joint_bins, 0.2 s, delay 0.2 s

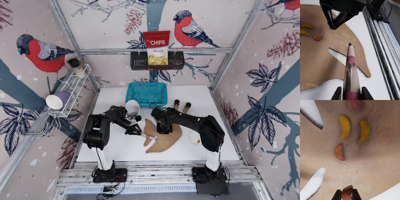R joints 47 112 84 -60 1 50, 252 -38 66, 1 1 -100, -6 -100 -1, 12. L joints -7 106 64 -66 57 88, 241 129 103, -30 -80 -52, -93 12 34, 24. Camera -118 60 891, 63 -1 -77, -1 -100 0

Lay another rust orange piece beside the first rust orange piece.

126 133 124 136 128 126 0 128 128 128 128 128 128 0
